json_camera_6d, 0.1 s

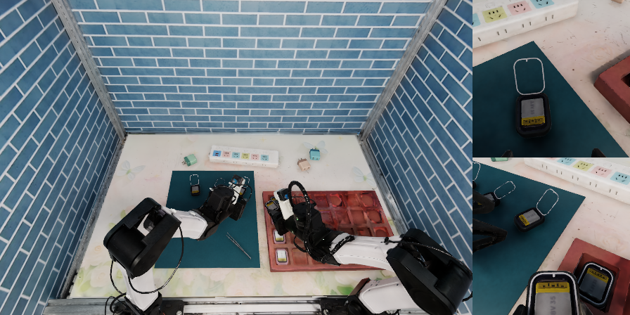R 135 182 887, -47 -27 84, 85 -38 36, 36. L 6 150 940, 43 -19 88, 85 41 -33, 55. Camera 881, 2 -64 -77
{"right": {"position": [0.135, 0.182, 0.887], "rotation": [-0.223, -0.886, -0.407, 0.853, -0.380, 0.359], "gripper": 0.036}, "left": {"position": [0.006, 0.150, 0.940], "rotation": [0.293, -0.893, -0.340, 0.852, 0.406, -0.330], "gripper": 0.055}}

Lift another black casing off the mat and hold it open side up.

{"right": {"position": [0.174, 0.174, 0.891], "rotation": [-0.099, -0.922, -0.374, 0.963, -0.183, 0.197], "gripper": 0.029}, "left": {"position": [0.000, 0.132, 0.943], "rotation": [0.222, -0.902, -0.371, 0.908, 0.330, -0.260], "gripper": 0.056}}
